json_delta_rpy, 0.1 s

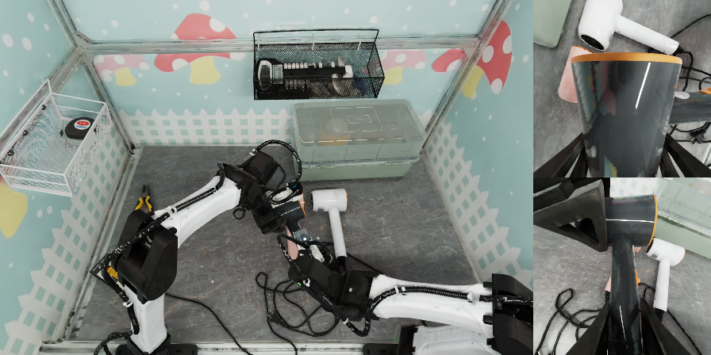R 226 -71 134, 79 16 -58, 35 -91 22, 32. L 335 11 135, 13 -40 -91, -94 -35 2, 72. Camera -121 32 893, 62 0 -78, 0 -100 0

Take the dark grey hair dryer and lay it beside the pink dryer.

{"right": {"position": {"x": -0.1, "y": -0.4, "z": 0.1}, "rotation": {"roll": -0.2, "pitch": 0.1, "yaw": 0.0}, "grip": 0.69}, "left": {"rotation": {"roll": 0.2, "pitch": 0.0, "yaw": 0.1}, "grip": 0.33}}
